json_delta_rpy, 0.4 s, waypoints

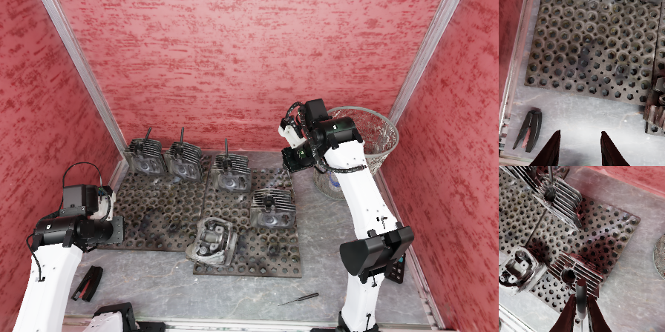R 391 -134 307, 38 35 -86, 49 -86 -13, 8. L 218 344 206, 48 8 -87, 16 -99 0, 36. Camera -134 -41 882, 67 2 -74, 3 -100 0

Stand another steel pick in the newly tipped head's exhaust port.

{"right": {"position": {"x": 1.5, "y": 20.7, "z": -7.1}, "rotation": {"roll": 7.9, "pitch": -13.0, "yaw": -3.0}, "grip": 0.00}, "left": {"position": {"x": -0.1, "y": -0.1, "z": -0.2}}}
